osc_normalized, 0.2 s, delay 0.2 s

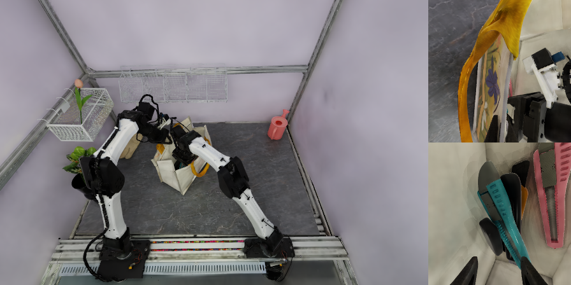R 391 98 92, 15 36 -92, -50 -77 -39, 47. L 439 144 190, 17 -50 -85, -37 -83 41, 5. Camera -124 -86 878, 63 1 -78, -1 -100 -2

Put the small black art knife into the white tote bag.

[0.048, -0.044, 0.068, -0.135, -0.161, -0.063, -0.05, 0.000, 0.000, 0.000, 0.000, 0.000, 0.000, 1.00]
